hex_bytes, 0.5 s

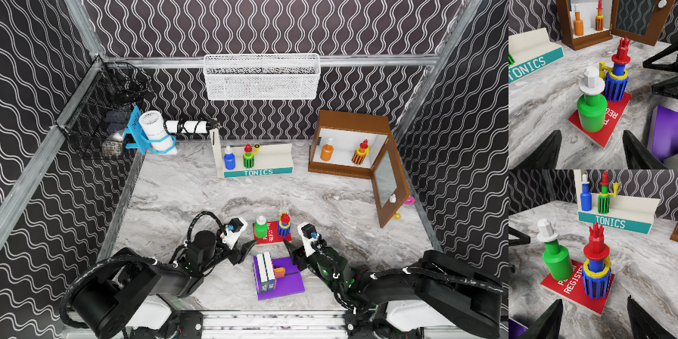R 125 797 357, -49 32 81, 86 1 51, 64. L -28 797 367, 72 32 61, 65 0 -76, 64. Camera 888, -1 78 62, 100 1 0

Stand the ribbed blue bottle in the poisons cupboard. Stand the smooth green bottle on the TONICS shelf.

7997FE9C48088007E94F27BB7E59A57FF814800507
